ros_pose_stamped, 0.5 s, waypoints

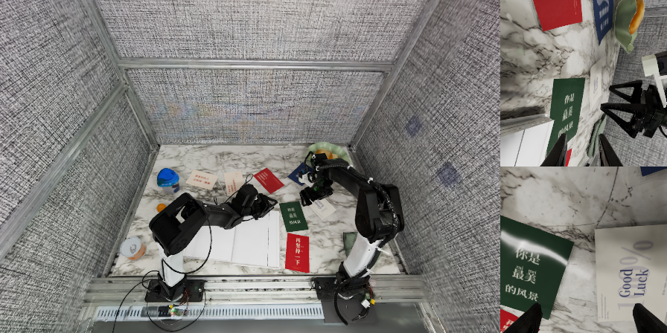R 336 -243 62, 3 9 -100, 45 -89 -7, 81. L 307 -67 78, 38 -80 -46, 20 -42 89, 28. Camera -141 52 868, 64 -2 -77, -2 -100 2
right_pose: {position: {x: 0.3361, y: -0.2428, z: 0.0617}, orientation: {x: -0.972, y: -0.230, z: -0.023, w: 0.040}}
right_gripper: {position: 0.0810}
left_pose: {position: {x: 0.3072, y: -0.0666, z: 0.0776}, orientation: {x: 0.834, y: 0.188, z: 0.116, w: 0.506}}
left_gripper: {position: 0.0285}

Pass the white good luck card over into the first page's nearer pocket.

right_pose: {position: {x: 0.3408, y: -0.2721, z: 0.0483}, orientation: {x: -0.967, y: -0.256, z: -0.001, w: 0.013}}
right_gripper: {position: 0.0872}
left_pose: {position: {x: 0.3179, y: -0.1260, z: 0.0621}, orientation: {x: 0.819, y: 0.220, z: 0.139, w: 0.511}}
left_gripper: {position: 0.0277}
